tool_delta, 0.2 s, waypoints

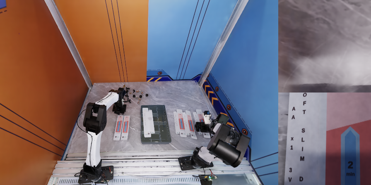R 456 831 394, 3 84 55, 100 1 -7, 94. L -175 814 504, 0 100 -2, 100 0 -4, 27. Camera 847, -2 74 67, 100 3 0

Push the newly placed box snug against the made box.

R499503509499502501501 L498500499500499500499
